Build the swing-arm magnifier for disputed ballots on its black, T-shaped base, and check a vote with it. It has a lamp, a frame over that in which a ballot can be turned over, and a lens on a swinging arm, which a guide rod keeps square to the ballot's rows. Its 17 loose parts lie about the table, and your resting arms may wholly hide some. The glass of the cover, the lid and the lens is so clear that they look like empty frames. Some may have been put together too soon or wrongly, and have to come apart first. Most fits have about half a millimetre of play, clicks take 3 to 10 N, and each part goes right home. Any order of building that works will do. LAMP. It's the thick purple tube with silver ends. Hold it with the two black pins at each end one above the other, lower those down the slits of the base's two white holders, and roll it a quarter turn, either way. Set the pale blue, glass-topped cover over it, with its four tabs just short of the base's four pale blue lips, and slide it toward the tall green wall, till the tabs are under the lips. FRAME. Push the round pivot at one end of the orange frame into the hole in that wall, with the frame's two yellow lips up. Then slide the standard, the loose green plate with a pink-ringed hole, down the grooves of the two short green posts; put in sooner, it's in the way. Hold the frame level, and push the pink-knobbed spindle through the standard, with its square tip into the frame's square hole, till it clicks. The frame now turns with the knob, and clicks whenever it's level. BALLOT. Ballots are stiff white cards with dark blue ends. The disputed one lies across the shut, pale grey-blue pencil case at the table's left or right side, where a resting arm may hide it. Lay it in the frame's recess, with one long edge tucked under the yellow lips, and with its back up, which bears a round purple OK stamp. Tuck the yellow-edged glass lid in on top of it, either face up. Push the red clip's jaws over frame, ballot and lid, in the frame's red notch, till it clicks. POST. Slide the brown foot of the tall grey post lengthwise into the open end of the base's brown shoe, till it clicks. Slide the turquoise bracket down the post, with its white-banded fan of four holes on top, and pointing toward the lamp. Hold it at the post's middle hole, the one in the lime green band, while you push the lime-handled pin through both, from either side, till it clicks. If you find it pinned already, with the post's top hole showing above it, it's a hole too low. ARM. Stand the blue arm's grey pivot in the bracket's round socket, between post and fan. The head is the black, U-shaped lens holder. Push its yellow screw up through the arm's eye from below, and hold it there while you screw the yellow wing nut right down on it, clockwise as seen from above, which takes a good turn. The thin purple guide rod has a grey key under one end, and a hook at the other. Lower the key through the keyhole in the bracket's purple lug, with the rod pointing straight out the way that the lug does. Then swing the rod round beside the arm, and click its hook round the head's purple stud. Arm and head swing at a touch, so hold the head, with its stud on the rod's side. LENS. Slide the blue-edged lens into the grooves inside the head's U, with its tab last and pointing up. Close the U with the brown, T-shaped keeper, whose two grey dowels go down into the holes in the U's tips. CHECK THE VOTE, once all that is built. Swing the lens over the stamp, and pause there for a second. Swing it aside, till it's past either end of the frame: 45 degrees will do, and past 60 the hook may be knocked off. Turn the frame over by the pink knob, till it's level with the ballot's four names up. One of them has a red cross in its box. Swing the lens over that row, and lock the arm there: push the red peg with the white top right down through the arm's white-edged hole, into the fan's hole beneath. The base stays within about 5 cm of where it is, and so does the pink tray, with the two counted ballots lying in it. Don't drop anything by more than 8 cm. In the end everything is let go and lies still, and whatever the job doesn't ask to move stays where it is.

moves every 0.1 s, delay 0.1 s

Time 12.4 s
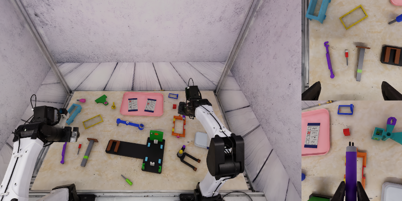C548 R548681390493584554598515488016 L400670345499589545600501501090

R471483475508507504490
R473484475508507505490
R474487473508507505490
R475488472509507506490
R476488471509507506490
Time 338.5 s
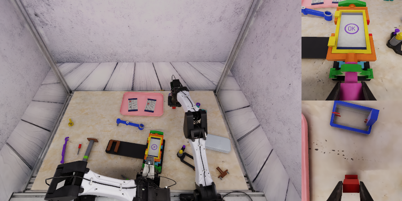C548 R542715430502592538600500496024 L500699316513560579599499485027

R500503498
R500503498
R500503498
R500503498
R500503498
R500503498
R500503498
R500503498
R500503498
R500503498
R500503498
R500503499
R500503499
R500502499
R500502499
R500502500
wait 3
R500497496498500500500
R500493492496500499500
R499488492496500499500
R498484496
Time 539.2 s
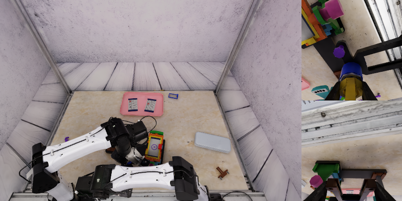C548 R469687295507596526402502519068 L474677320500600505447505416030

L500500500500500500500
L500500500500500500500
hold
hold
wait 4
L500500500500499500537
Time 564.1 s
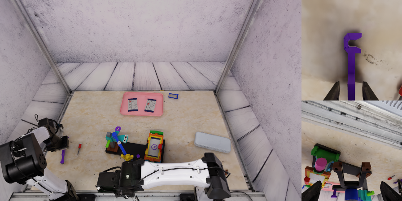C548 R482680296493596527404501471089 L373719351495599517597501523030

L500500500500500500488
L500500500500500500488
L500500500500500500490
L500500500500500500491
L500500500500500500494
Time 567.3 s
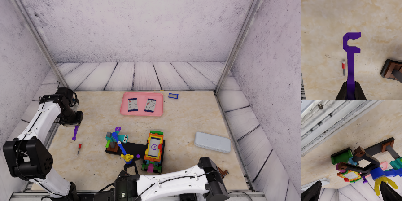C548 R484676293498589546417473549089 L402681368499598518600499509009

R500498503507517509500 L532472502499502502500
R500499503507517509500 L534475503499502502500
R501499503507517509500 L534477504500503502500
R500499503507517510500 L534479504500503502500
R500499503507517510500 L535483506500503501500
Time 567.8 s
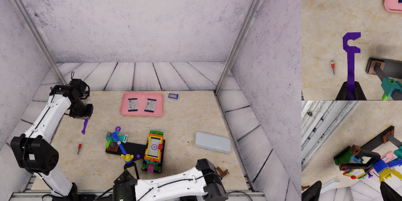C548 R484675293498586551431462562089 L418671372501598520600499502009

R501500504507516510500 L536486509501503501500
R501501504507516510500 L537489510501504501500
R501501504506512507500 L524492506
R502502504506512507500 L524495507501502502500
R502503504506513507500 L526497509502502502500
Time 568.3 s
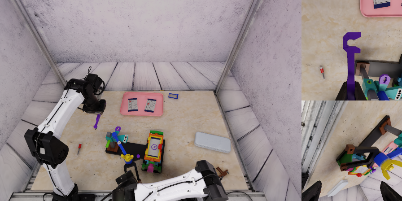C548 R484675292497584555448452571089 L433668377504598521600498494009

R502503504507514508500 L533498514503503501500
R502504504506511506500 L527498510503503501500
R502504505507511507500 L527499510503503501500
R502504505507511507500 L529498511504503500500
R502503504507512509500 L536498515506504500500
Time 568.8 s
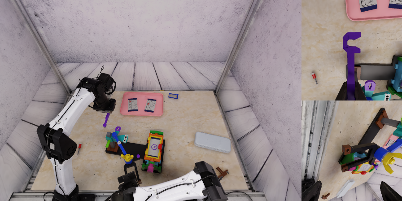C548 R484675292497582558463445575089 L445670381505597522599497489009

R501503504506510507500 L530499510504503500500
R501503505507511508500 L526504508504502500500
R501503505507512509500 L520506508504501500500
R502504504508512509500 L520507508504501500500
R502504504507510507500 L515507507503501501500
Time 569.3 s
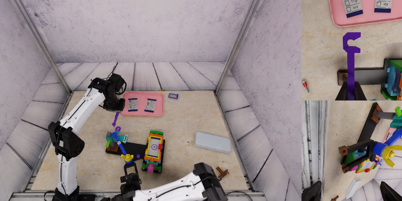C548 R484675291496579561480440577089 L457672383508597524599496484009

R501504505507510508500 L509511506
R500503505506510509500 L502511505
R500503505506510509500 L498511505
R498503504506509509500 L497507504503500501500
R498503504506507507500 L498499505505500500500
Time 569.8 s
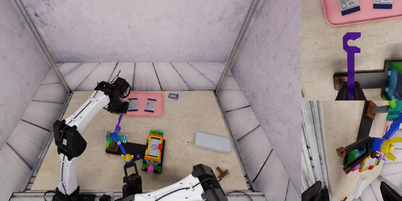C548 R484675291495577564496436577089 L460679383507597521598497482009

R498505503507509510500 L499492505505500499500
R499506503507512514500 L499487505506500499500
R499506502508514517500 L499485504506500499500
R498505502508516519500 L499486504506500499500
R497503502507516521500 L499485504506500499500
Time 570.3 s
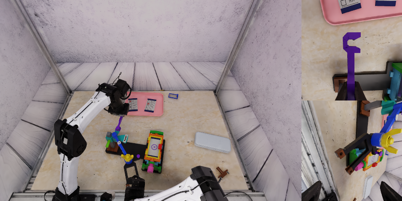C548 R485676290494574567513434574089 L460682384507598521598497482009

R498502502507517522500 L498486503505500499500
R498501504506512517500 L498489502503500500500
R498500504505508511500 L498493500
R498501505504504507500 L499497500
R498501505504502504500
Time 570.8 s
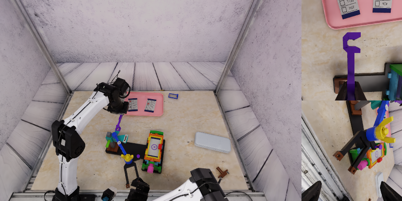C548 R485677289492571570536436568089 L460679385508596525598496482009

R498501505504501503500
R498500505504500502500
R498500504504500502500 L499501498
R498500503 L499502498
R499500502 L500502499
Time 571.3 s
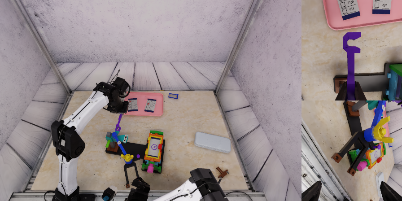C548 R485677290491568572539435566089 L460678385508596526598497482009

L500502500
L501502500
L501502501
L501502501
L500502501
L500502500
L501503500
L500503500
L500503500
L500503500
L501503500
L500503500
L500503500
L500503500
L500503500
L500502500
L500502500
hold
R499501499500505506500
R498502499501509513500
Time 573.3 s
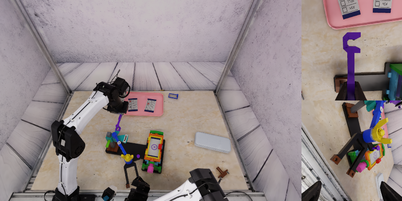C548 R484677290490567573540435565089 L460678384508596525598497482009

R498503498502513520500
R498504498503515524500
R497502498504516527500
R496501498504516529500
R495501499504516530500
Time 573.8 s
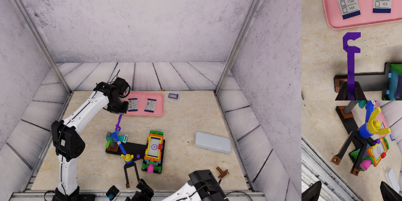C548 R485679289488564576561445556089 L460678384508596525598497482009

R495502499503515530500
R495502499503515530500
R496502499503514531500
R496502498503513530500
R497502498502512529500
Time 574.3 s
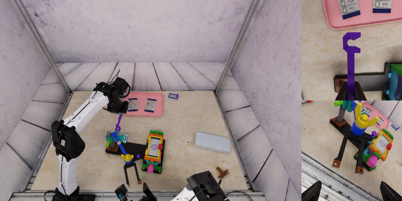C548 R486681288482557580585467542089 L460678384508596525598497482009

R497501498502511528500
R497501499501510527500
R496502502501507520500
R495502506501505514500
R495502508502503509500
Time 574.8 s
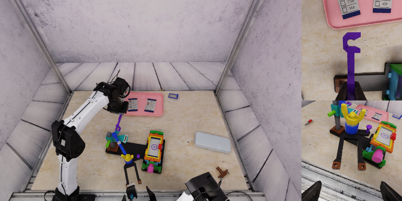C548 R486683287477551583595492531089 L460678384508596525598497482009

R495501510502502507500
R495500509502501505500
R496498508501501504500
R496495506501500503500
R497494505
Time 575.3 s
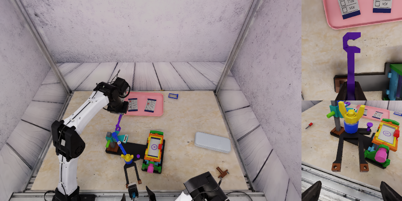C548 R485685288476550583596497529089 L460678384508596525598497482009

R498494505
R499493505
R499494505
R500495503
R500496501
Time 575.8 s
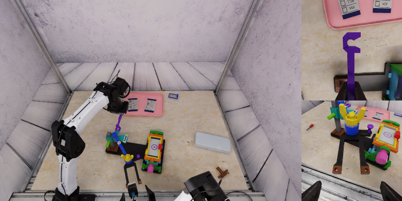C548 R485684289475549584596498529089 L460678384508596525598497482009

hold
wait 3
L500502501
L499503502501500500500
L499505502
L498505501
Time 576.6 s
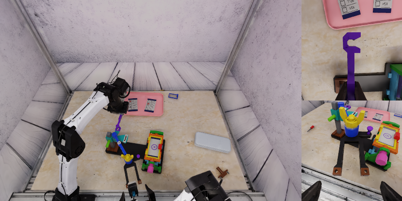C548 R484683290475548584596498530089 L460679384507597525598497482009

L498502501
L498500502503499500500
L498497501503499499500
L498493501503499499500
L499489501503499498500
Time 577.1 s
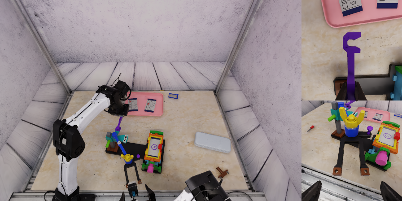C548 R484683290475548584596498530089 L459684385506597524598498482009

L499487500503499498500
L499487500503499498500
L499487500503499498500
L499488500503499498500
L499488500503499499500
L499491500
L499495500
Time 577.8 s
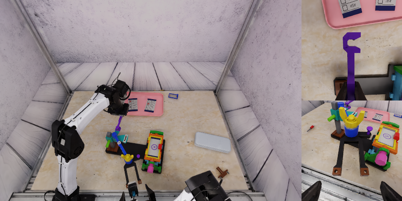C548 R485683290475548584595498530089 L459681385507596526598498482009

hold
hold
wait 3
L499503501500499500500
L499504501
L499506501
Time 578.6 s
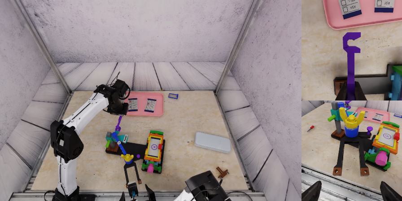C548 R484683290475548584596498530089 L459681385507596527598497482009

L499508500499499500500
L499506500
L500504501
L499503501
L500503500
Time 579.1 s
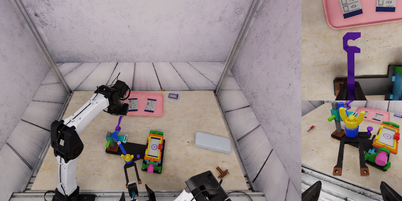C548 R484683290475548584596498530089 L459682385507596526598498483009

L499503500
L500503500
L500502500
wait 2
L501503500
L501504501
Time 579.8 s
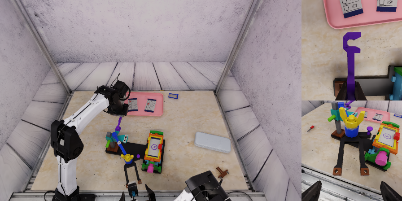C548 R484683290475548584596498530089 L459683385507596526599498483009

L501506500
L501506500
L501505500
hold
hold
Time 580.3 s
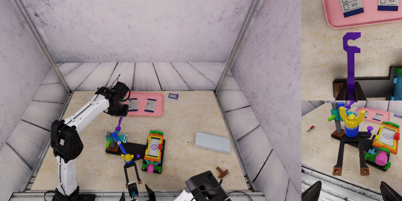C548 R484683290475548584596498530089 L459684385507596526599498484009

hold
L501502500
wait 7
R497502504
R494504508499499501500
R493506511
R495507513
R497505511
R497503509499499501500
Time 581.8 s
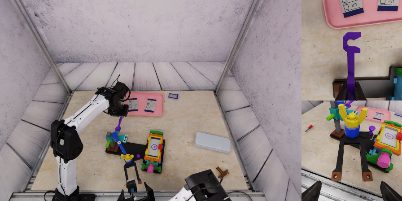C548 R483685292476549584596498529089 L459684385507596527599497484009

R497502509
R498502508
R499503508
R499503508
R499503507
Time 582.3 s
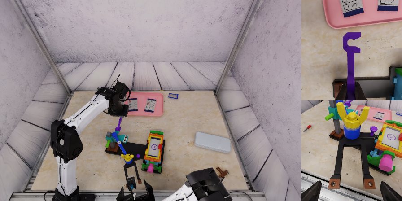C548 R483687295476550583596498529089 L459684385507596527599497484009

R499501505
R499500503
R500499502
R501499502
R501499503
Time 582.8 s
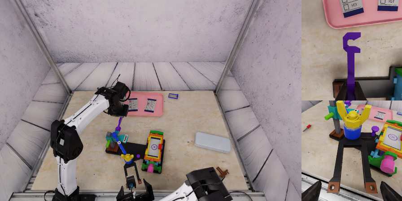C548 R482687296475550583596498530089 L459684385507596527599497484009

R501499502
hold
hold
hold
hold
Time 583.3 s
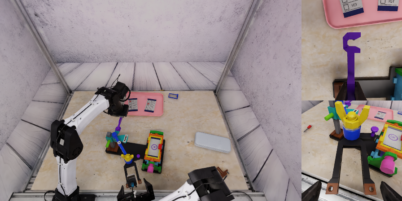C548 R482687296475550583595499530089 L459684385507596527599497484009

hold
R500499501501501500495
R500499501501501500495
R500499501501500500495
R500499501501500499495
R500499501501500499495
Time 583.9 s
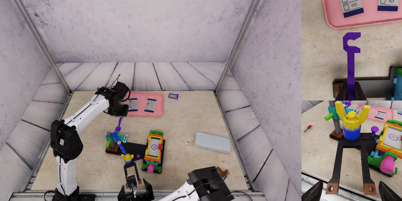C548 R482687296475550583595499530083 L459684385507596527599497484009

R500499501501500500495
R500499500501500499495
R500500500501500499495
R500500500501500499495
R499500500500500500495
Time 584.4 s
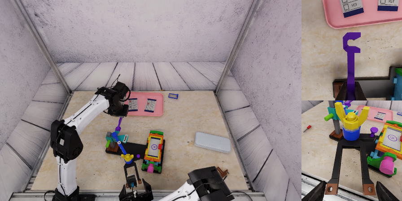C548 R483687297475549583595498530074 L459684385507596527599497484009

R499500500500500500495
R499501499500500500495
R499501499500500500495
R499501499500500500495
R499501499500500500495
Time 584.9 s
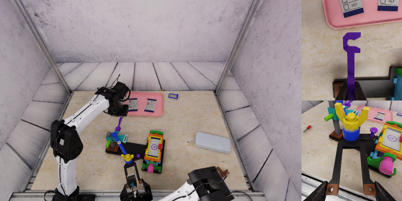C548 R483687297475549583595498530068 L459684385507596527599497484009

R499501499500500500495
R499501500500500500508
hold
hold
hold
